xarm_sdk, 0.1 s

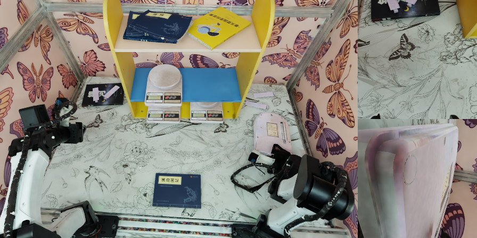R 322 -404 36, 90 -13 -42, 41 -7 91, 44. L 289 374 200, 69 0 -72, 1 -100 0, 60. Camera -98 -27 848, 57 4 -82, 6 -100 -1
right.set_servo_cartesian([322.4, -404.1, 35.8, 114.5, -0.3, 81.5])
right.set_gripper_position(400)
left.set_servo_cartesian([288.7, 374.4, 199.7, 179.8, -43.8, 0.6])
left.set_gripper_position(545)

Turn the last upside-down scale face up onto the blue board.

right.set_servo_cartesian([321.8, -400.9, 65.8, 109.6, -0.4, 82.0])
right.set_gripper_position(281)
left.set_servo_cartesian([288.8, 374.4, 199.9, 179.8, -43.9, 0.6])
left.set_gripper_position(549)
